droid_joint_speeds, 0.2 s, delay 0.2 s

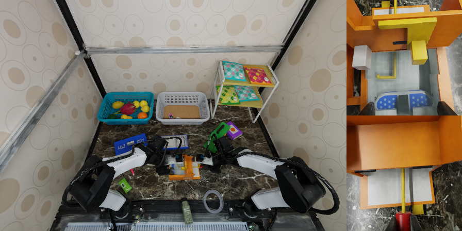R joints 29 81 34 -21 -29 -56, 202 -103 41, 5 59 -81, 100 -3 4, 16. L joints -35 82 40 -25 29 51, 192 68 60, -2 -59 -81, -100 3 0, 65. Camera -122 65 875, 64 0 -77, 0 -100 0

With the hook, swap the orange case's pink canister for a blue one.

[-0.37, 0.03, 0.04, -0.28, -0.08, -0.47, 1.00, 0.00, 0.00, 0.00, 0.00, 0.00, 0.00, 0.29]
